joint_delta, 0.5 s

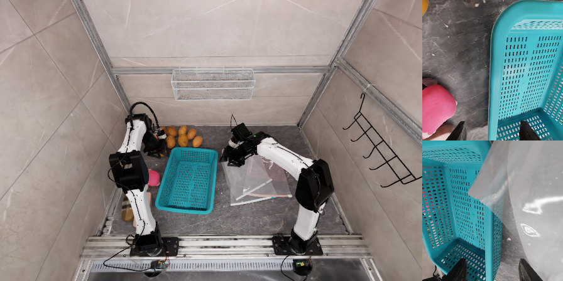R joints 33 108 91 -49 -23 44, 337 -8 164, 10 54 -84, -9 -83 -55, 47. L joints 9 122 114 -90 19 14, 387 308 152, -7 -34 -94, -6 -94 35, 47. Camera -128 60 879, 65 0 -76, -1 -100 -1

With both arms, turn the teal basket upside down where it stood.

R504504504487498501499 L499499514497511500499
